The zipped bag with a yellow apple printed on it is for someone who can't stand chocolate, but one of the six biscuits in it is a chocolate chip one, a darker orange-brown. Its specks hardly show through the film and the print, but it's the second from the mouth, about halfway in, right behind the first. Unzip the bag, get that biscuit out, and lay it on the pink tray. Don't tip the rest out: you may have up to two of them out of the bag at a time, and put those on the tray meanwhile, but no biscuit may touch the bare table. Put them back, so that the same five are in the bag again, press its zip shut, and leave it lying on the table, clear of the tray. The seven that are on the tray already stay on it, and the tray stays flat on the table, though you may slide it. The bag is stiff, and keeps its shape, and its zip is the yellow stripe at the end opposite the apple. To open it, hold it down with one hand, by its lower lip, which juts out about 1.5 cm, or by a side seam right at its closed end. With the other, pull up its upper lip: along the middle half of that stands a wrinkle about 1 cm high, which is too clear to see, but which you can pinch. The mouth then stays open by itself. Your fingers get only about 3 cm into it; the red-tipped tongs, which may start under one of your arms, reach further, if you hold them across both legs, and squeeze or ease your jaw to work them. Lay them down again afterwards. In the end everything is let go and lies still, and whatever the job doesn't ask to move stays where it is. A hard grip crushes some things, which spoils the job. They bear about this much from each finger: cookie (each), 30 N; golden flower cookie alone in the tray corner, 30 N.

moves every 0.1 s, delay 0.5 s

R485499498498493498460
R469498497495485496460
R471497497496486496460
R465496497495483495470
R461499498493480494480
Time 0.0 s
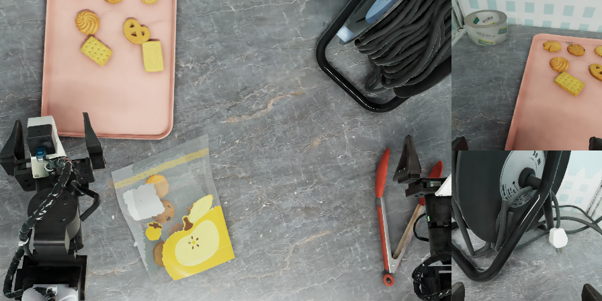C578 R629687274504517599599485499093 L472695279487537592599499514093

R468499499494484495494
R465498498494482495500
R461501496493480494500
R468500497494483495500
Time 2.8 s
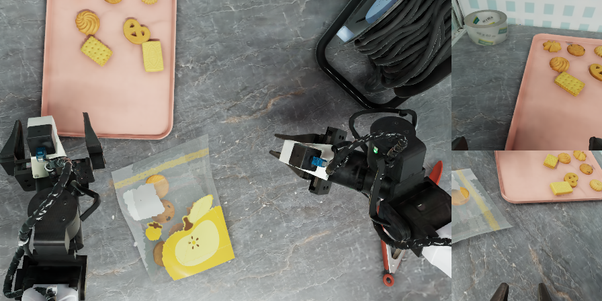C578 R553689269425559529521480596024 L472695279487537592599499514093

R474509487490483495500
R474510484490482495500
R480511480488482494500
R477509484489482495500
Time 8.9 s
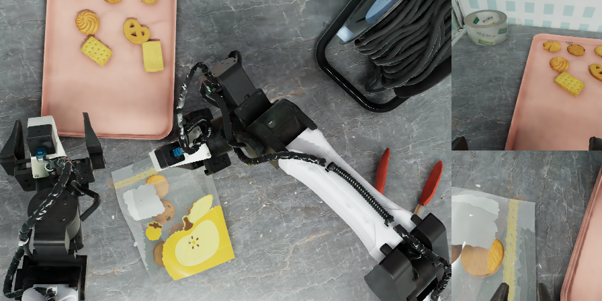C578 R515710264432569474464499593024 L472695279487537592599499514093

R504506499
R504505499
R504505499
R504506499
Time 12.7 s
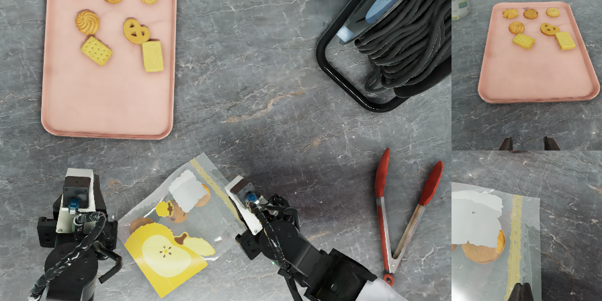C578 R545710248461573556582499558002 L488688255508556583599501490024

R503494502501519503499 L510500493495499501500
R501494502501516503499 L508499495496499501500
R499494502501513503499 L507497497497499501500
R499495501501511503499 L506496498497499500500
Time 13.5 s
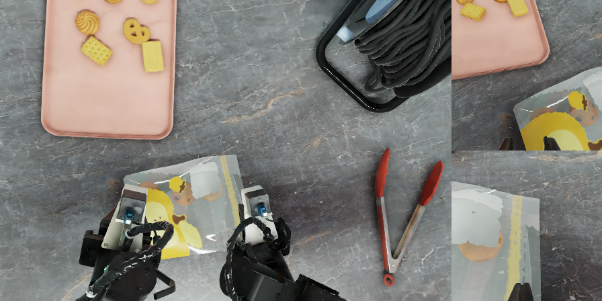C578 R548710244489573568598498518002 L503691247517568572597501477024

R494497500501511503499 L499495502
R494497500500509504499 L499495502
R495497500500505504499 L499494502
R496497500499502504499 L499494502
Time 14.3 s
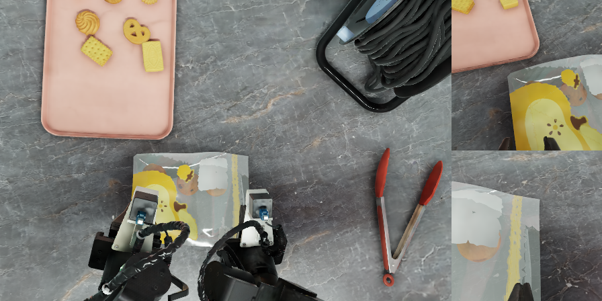C578 R549710244502571570600497500002 L505691245517570569597500476024

R492497500499499504499
R492498500499499504499
R492497500499499504499
R492497500499499504499
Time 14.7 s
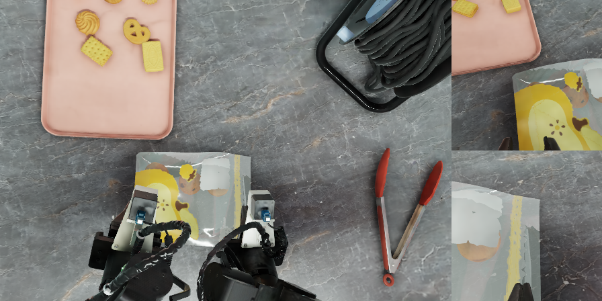C578 R550710244503571571600497499002 L505689246516570570597500477024

R493497501499499503499
R494497501500499503499
R495497502
R496497502
R496497502
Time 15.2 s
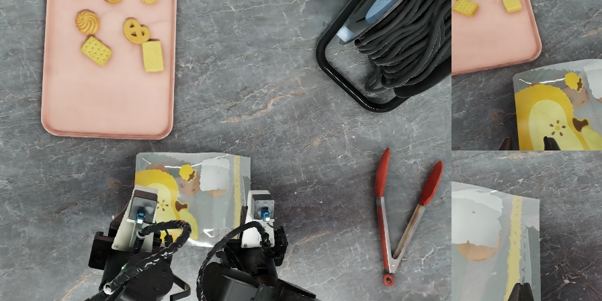C578 R549710243503572570600497499002 L505689246516570570597500477024

R497497502
R497497502
R498497502
R498497502
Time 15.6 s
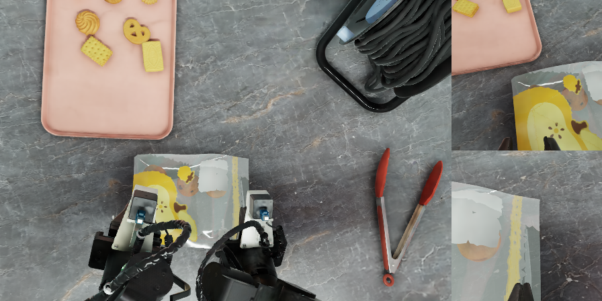C578 R549710243502573569600498500002 L505689246516570570597500477024

R499497501
R499497501
R499497501
R500498501
R500498501
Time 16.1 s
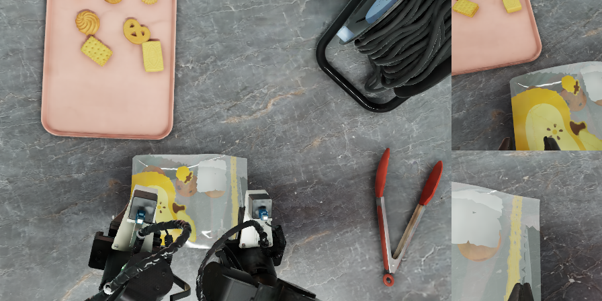C578 R548710243501573569600498501002 L505689246516570570597500477024

R500498501
R500498501
R500498501
R500498501
R501498501
R500498501501501500514
R501499501501501500511
R504491501495499505508
R506483501489496509500
R508483501484494512500
R508489498481491513500
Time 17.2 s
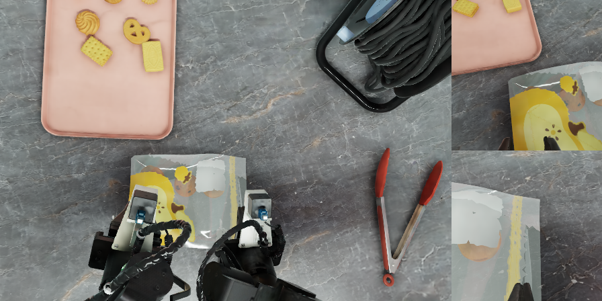C578 R548710243500573569600499501005 L505689246516570570597500477024

R507503493479488511500
R506512490477486510500
R503512490477485511500
R500508491478485514500
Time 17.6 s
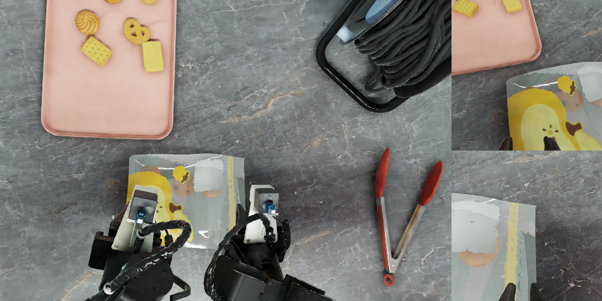C578 R549704246494575566600509499013 L505689246516570570597500477024

R499506490478485515500 L515502496500498500500
R499506489478485516500 L529503493499495500500
R496505487484487511500 L525502495500495500500
R496504487484486512500 L521500497501490499500
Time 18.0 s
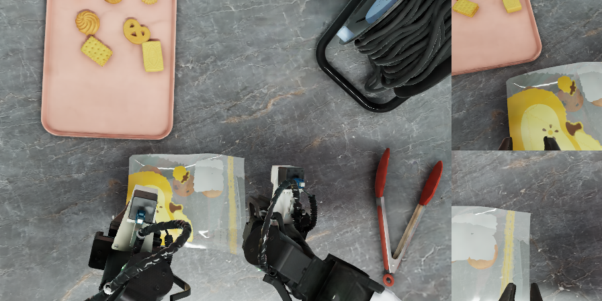C578 R552703248482583553598520501013 L505689246516570570597500477024

R497503487483486513500 L520500497502486499500
R498503488485488510500 L517500497501489500500
R500504491484488511500 L519502497501488500500
R497504490482487512500 L518502496501486501500
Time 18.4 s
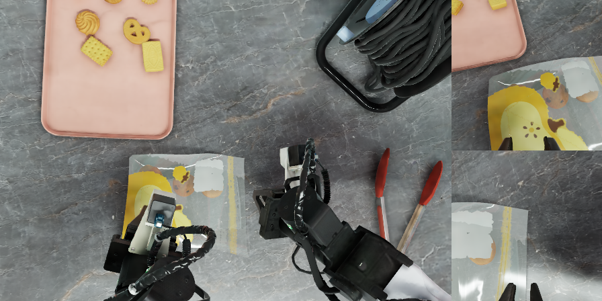C578 R555704251466588534593536501013 L515691243519572567596501473024

R495504490485488510500 L514503496501489502500
R498504491484488512500 L517504494500489502500
R497503489482487514500 L516504494500487502500
R496502489485489512500 L512504495500489503500
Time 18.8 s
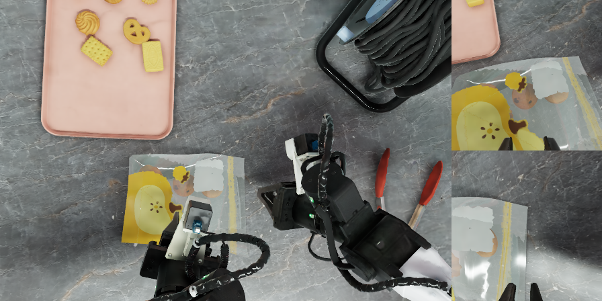C578 R556704250455587522589545502013 L523691242515571569598499480024

R496502489489491508500 L513505494500490503500
R494500485493492505500 L508506494500490504500
R493500487495493504500 L511505495501490504500
R494501489496494503500 L504505495501493504500
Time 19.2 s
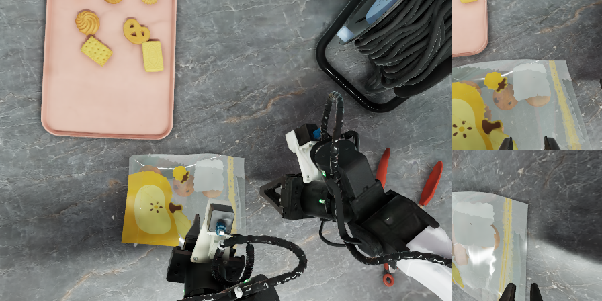C578 R557704251445583508584555501013 L534691240511571569599498486024

R494502490496494503500 L499505496501493505500
R495502492496495502500 L497504497501493505500
R496502494497497502500 L500504497501494505500
R498500496 L499505496501495506500
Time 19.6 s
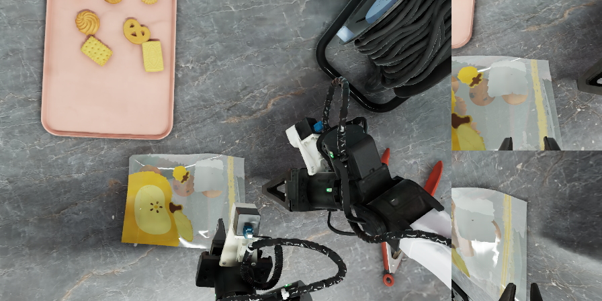C578 R558704251442581502581558500013 L543692238508572569600497492024

R499500498 L496505497501495506500
L495505498501495506500
L495504498501496506500
L496504498501496506500
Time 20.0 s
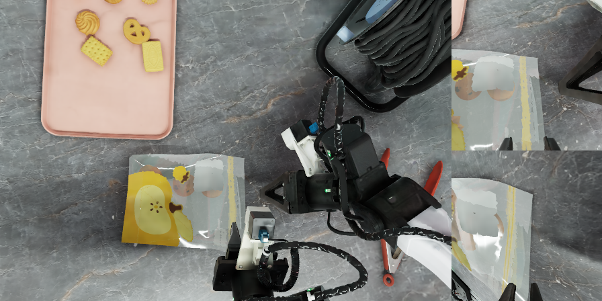C578 R557705249440580496580560501013 L547692237506572569600496496024

L494504498501497506500
L491504499501497506500
L488504499501497507500
L488504500502498507500
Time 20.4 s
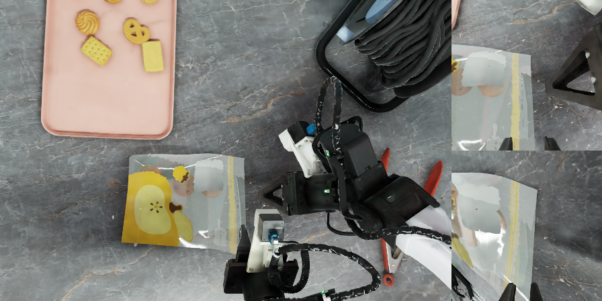C578 R556705249439579495579561502013 L549693236504573569600496498024

L489504500502498507500
L488504500502498507500
L490504500501498506500
L492503500501499504500
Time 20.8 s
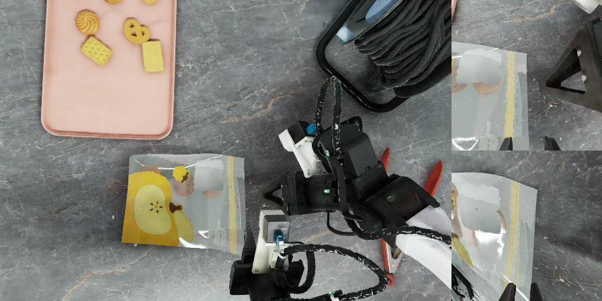C578 R556705249439579495579561502013 L551693236504573568600495500024

L495502500
L498501499
L498502499
L498502499
